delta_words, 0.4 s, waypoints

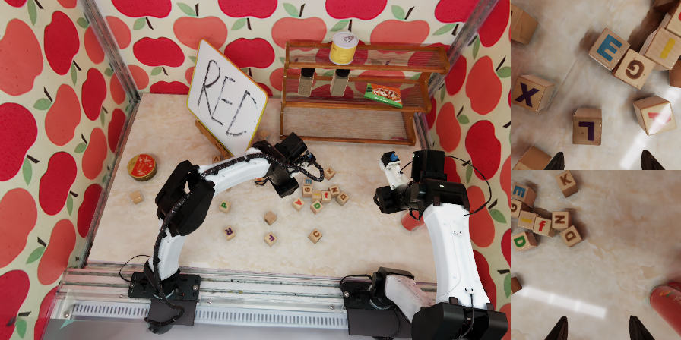R 346 775 364, -10 91 41, 97 0 23, 48. L 85 877 460, 26 95 18, 47 3 -88, 55. Camera 955, -1 86 51, 100 1 0

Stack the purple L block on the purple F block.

R right 0 tipaway 0 open 1 L right 4 down 42 away 19 tipaway 1 cw 3 tipright 3 open 1
